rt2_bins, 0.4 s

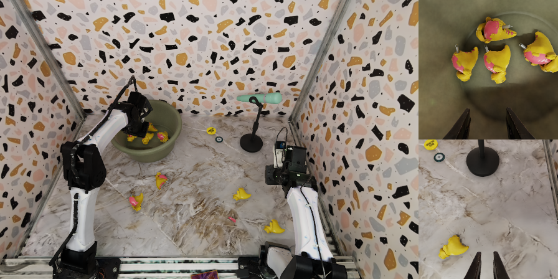R 285 -344 167, 63 0 -78, -1 -100 0, 14. L 523 215 118, 40 12 -91, -15 -97 -20, 40. Camera -161 -72 876, 65 -4 -76, -2 -100 3

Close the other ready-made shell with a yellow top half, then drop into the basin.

0 128 128 128 128 128 128 217 93 67 165 118 122 103 118
